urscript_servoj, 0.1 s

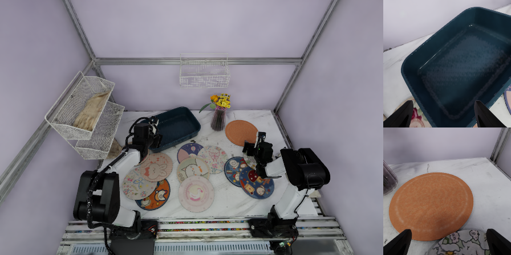R joints 1 104 27 55 7 5, 418 -311 66, 92 -10 -39, -12 -99 -2, 92. L joints -7 85 49 -1 -2 16, 421 252 156, 80 -9 -59, -26 -94 -22, 72. Camera -131 58 877, 64 -1 -77, -2 -100 0
servoj([0.0182, 1.8092, 0.4632, 0.9519, 0.1243, 0.0948]) # right
rq_move(0) # right
servoj([-0.1306, 1.4774, 0.8496, -0.0100, -0.0294, 0.2710]) # left
rq_move(56) # left

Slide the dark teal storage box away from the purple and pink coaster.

servoj([-0.1938, 1.5742, 1.0552, -0.3073, -0.0006, 0.4088]) # left
rq_move(77) # left
